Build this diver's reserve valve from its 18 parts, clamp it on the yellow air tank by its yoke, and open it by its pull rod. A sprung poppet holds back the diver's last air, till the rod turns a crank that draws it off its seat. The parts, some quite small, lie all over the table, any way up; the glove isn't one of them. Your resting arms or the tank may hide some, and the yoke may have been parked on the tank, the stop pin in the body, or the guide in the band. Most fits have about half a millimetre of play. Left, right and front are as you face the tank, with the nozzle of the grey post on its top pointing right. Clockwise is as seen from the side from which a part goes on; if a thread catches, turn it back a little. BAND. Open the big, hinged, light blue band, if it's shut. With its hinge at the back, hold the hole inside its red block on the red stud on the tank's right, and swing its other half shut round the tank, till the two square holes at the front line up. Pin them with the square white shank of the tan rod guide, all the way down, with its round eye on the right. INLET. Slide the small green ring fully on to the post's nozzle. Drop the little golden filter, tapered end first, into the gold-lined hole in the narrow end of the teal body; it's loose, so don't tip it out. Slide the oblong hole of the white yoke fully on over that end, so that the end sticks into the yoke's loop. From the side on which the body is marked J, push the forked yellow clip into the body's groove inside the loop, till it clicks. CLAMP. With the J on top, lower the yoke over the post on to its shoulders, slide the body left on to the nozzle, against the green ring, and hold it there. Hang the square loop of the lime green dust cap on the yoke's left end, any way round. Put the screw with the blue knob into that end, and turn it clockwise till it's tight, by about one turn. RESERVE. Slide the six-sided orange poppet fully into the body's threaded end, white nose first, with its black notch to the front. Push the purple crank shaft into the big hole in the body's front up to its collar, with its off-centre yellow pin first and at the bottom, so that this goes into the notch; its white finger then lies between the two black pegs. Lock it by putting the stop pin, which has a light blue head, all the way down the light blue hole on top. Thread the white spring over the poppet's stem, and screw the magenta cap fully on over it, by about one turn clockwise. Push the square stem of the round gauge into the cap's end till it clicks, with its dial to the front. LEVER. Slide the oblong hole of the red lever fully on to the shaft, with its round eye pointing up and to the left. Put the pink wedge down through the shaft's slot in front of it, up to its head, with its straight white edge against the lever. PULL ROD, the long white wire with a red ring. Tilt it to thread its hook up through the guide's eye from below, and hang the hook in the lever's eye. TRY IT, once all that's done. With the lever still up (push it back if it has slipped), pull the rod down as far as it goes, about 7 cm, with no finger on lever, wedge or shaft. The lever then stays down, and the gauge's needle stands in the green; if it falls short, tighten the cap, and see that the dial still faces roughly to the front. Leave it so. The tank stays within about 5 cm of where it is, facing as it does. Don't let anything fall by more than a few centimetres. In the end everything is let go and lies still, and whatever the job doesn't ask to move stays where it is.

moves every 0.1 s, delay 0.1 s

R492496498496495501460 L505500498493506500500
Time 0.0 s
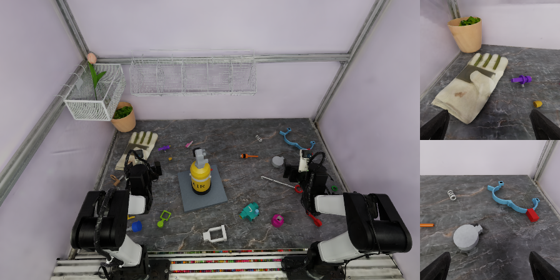C550 R597697377505540592600497496092 L427694378474532591597506525092

R483491495493490501460 L509500495487511501500
R466470489495480503469 L519484486485525500460
R453451484499471504488 L528470477486538498460
R439444470502462505494 L539463456489548495467
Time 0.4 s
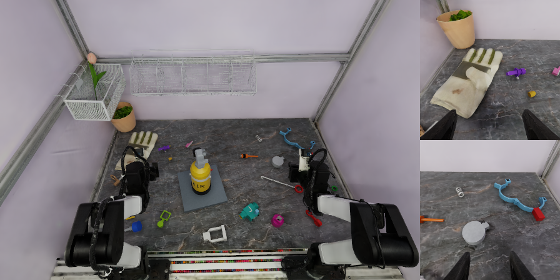C550 R593692375496543590600499504044 L429691376485540590599508513064

R430447458502456506500 L551466438490555492487
R430456446503454506500 L557470428494554490493
R434459440504455505500 L558469427499550488500
R447466446505462504500 L550470438503540489500
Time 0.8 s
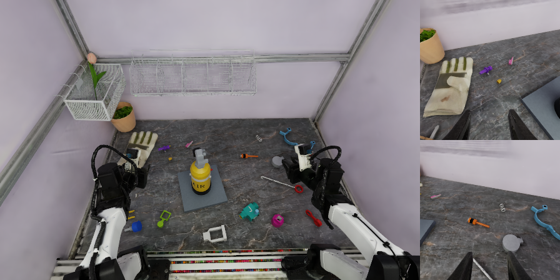C550 R575672365461534585591502541041 L436675361524542588596505472041

R458470453506469503500 L541471450507532491500
R470478464505477503500 L532476463507524493500
R476483470504481502500 L524480471506518494500
R483488480503487501500 L517485481504512496500
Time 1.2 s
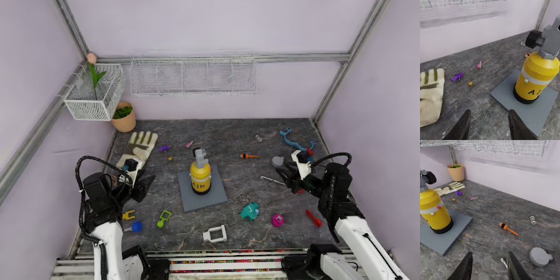C550 R564664352437528573576502565041 L446668347550534580585500447041

R489492488502491501500 L512488489503508497500
R493493493502494500500 L508490494503506498500
R495493495502496500500 L505491497502504499500
R496493496502497500500 L504492497502503499500
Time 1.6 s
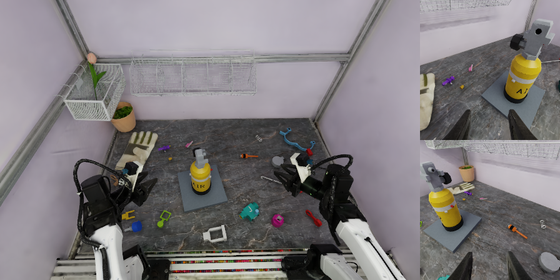C550 R562663349432527568572503570041 L449666344555531577581499442041

R496493497502497500500 L503492498502503499500
R497492498502498500500 L502493498502502500500
R497493498 L502495499
R498496499 L501498499
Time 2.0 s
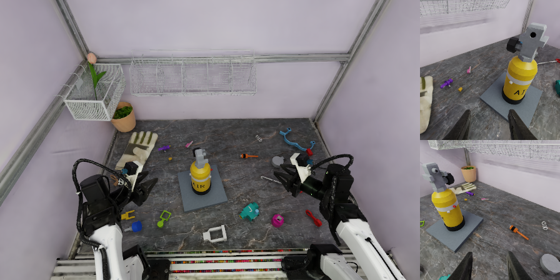C550 R561662348431526567570502571041 L449665344557530576580499440041

hold
hold
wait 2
R511500513500505498505
R520500526500510497505
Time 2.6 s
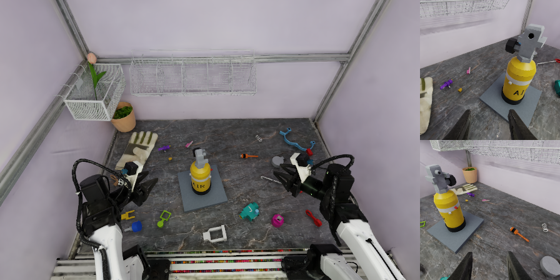C550 R561661348430525567570501572042 L450664344558530576580500440041

R536502544498515495500
R547509558495519494500
R558514565495521492500
R562516565495521492500
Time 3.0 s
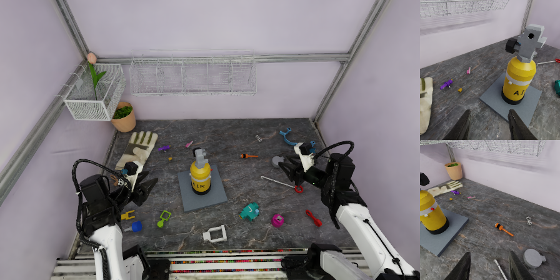C550 R571664361441533573579504562045 L450664344558530576580500440041

R567520560496520491500
R570523558496520491500
R571530552495519492500
R572536548494518492500
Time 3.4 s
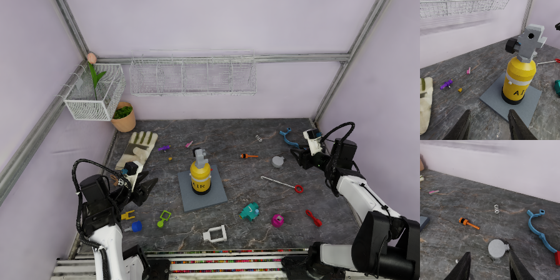C550 R591672381459544580590504544045 L450664344558530576580500440041

R573541541494517492500
R573544537494516492500
R571549531494515493500
R568551527495514494500
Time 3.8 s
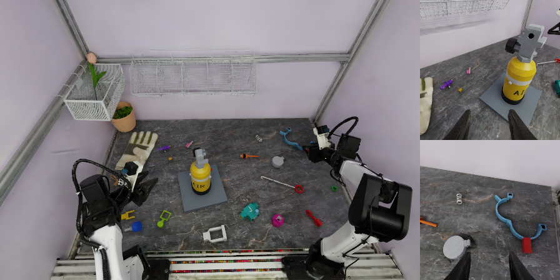C550 R612687394475554580596503528045 L450664344558530576580500440041

R555547520495511495500
R542542515496508497500
R527533512497505498500
R518529511498504498500
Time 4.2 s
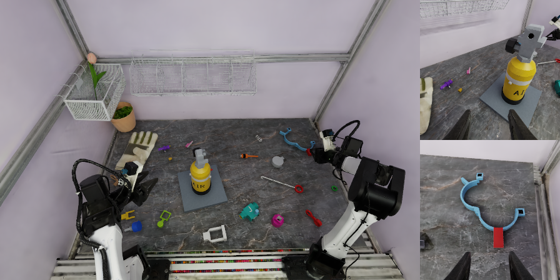C550 R628703400484561578598503519045 L450664344558530576580500440041

R512519506499503498500
R510512503
R508505501
R508504501
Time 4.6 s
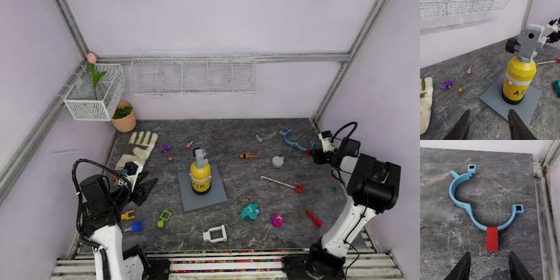C550 R629707402485562577598503517045 L450664344558530576580500440041

R507505501
R507505500
R506505500
R505505499
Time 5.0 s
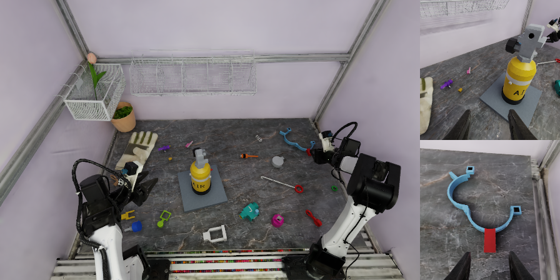C550 R630708402486562577599501517045 L450664344557530576580500440041

R503503499
R501502499
hold
hold
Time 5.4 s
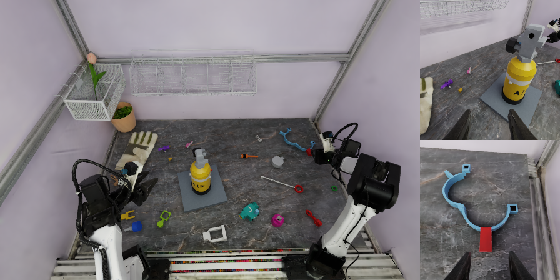C550 R632708402487562577599501516045 L450664344557530576580500440041

hold
R499501499
R499501499
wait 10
R495507503498499501500
R491512506496499500500
R492511506497499500500
R493510508
R495507510
R498505511
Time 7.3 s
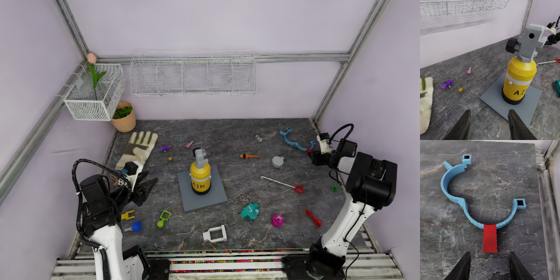C550 R630713402486565575599502516045 L450664344557530576580500440041

R499503512
R499499513
R500498514503500499500
R499499514
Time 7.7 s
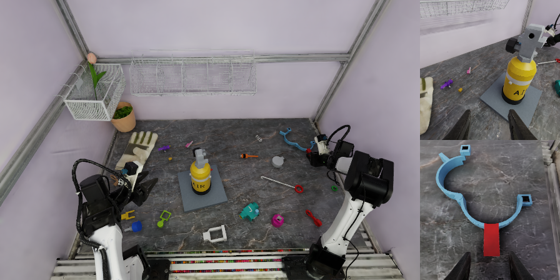C550 R629717403486566574599503517045 L450664344557530576580500440041

R499500514
R499501513
R499498512
R500495510
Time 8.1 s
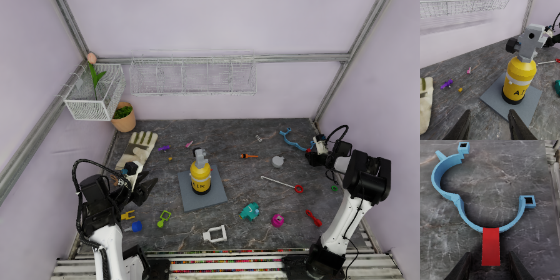C550 R629719405486566574598502517045 L450664344557530576580500440041

R499495508
R499495508
R499495508
R499495508
R499495506
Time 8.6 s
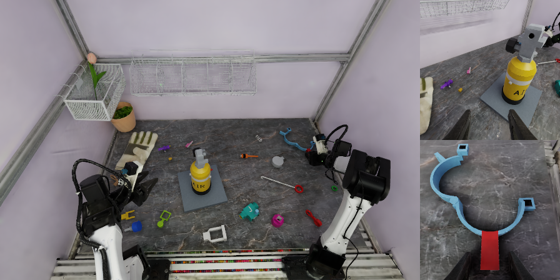C550 R629719406486565574599502517046 L450664344557530576580500440041

R500496504
R501498502
hold
hold
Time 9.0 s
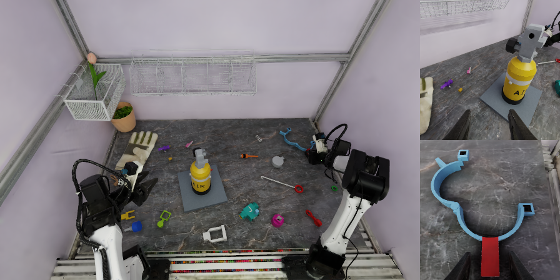C550 R629718407486564575599502517046 L450664344557530576580500440041

hold
hold
hold
R500501499499500500460
R500501499499500500460
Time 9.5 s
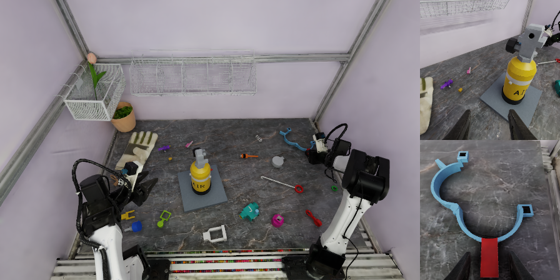C550 R629717407486564575599502517035 L450664344557530576580500440041

R500501499499500500476
R499501499500500500484
R499501499500500500483
R499501499500500500483
R498492498499500501490
R497483497498499502490
R498475498499500501490
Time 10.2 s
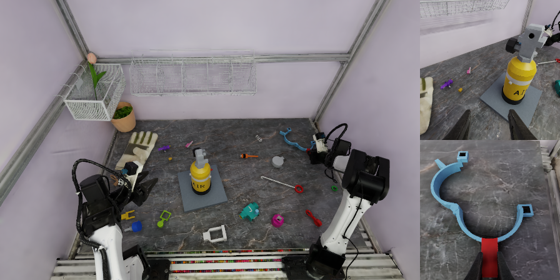C550 R629717407486564575599502516018 L450664344557530576580500440041

R499466499500500500490
R500468500
R501471502503500499490
R500476502504500498490
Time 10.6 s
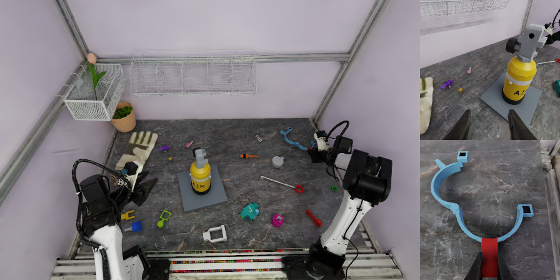C550 R629714407486566573599503516018 L449664344557530576580500440041

R500481501503500499490
R500481501503499499490
R499481501503499499490
R500482502503499499490
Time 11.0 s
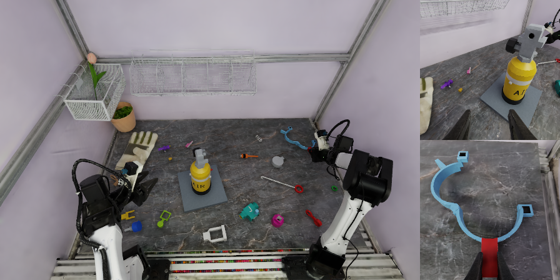C550 R629713407486566574599503516018 L449664344557530576580500440041

R500487502503499499490
R499495501
hold
hold
